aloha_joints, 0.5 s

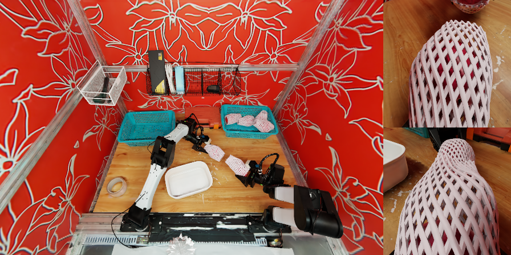R joints -11 75 7 27 -57 -35, 249 -209 52, 57 75 -35, 79 -61 -2, 74. L joints -24 153 130 -67 60 98, 403 -37 38, -34 -80 -49, -88 46 -15, 53. Camera -126 57 875, 64 1 -77, 1 -100 -1
[-0.419, 2.662, 2.276, -1.169, 1.055, 1.715, 0.55, -0.187, 1.309, 0.126, 0.475, -1.001, -0.603, 0.76]

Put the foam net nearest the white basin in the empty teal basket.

[-0.419, 2.662, 2.276, -1.173, 1.056, 1.716, 0.48, -0.177, 1.441, 0.088, 0.612, -1.175, -0.682, 0.69]
